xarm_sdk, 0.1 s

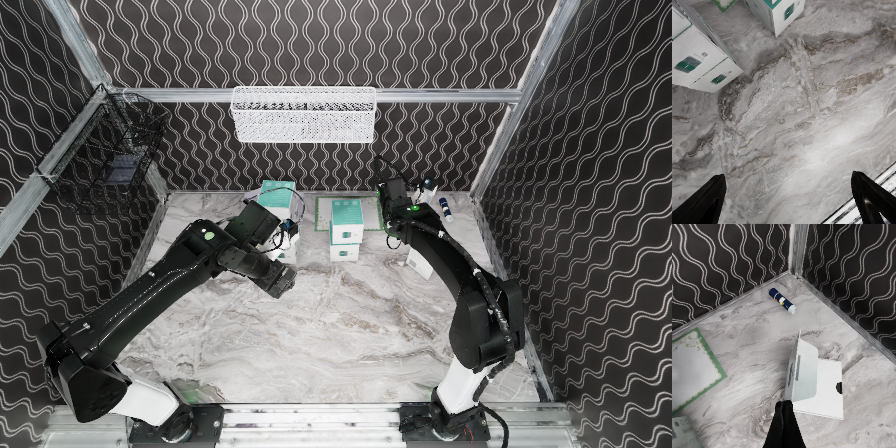R 443 -278 221, 60 -50 -62, -62 -78 3, 0. L 269 84 234, 32 -26 -91, -64 -77 0, 92. Camera -123 -47 895, 63 -1 -78, -1 -100 1
right.set_servo_cartesian([442.7, -278.4, 220.5, 177.6, -51.7, -36.6])
right.set_gripper_position(0)
left.set_servo_cartesian([268.8, 83.9, 234.1, -179.9, -24.1, -39.5])
left.set_gripper_position(846)

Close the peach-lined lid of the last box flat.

right.set_servo_cartesian([448.8, -274.4, 218.2, 177.7, -51.1, -36.5])
left.set_servo_cartesian([268.6, 84.0, 234.3, -179.8, -24.1, -39.5])
left.set_gripper_position(850)
